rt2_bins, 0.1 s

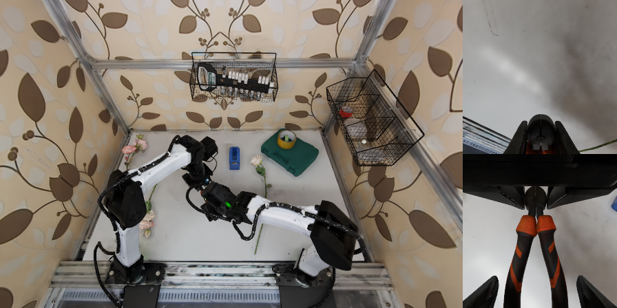R 227 21 136, 49 39 -78, 63 -78 1, 77. L 298 83 135, -2 1 -100, 65 -76 -2, 25. Camera -139 -61 899, 62 2 -78, 1 -100 -2

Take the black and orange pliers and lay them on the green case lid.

0 128 128 128 128 128 128 40 128 129 129 127 128 127 255
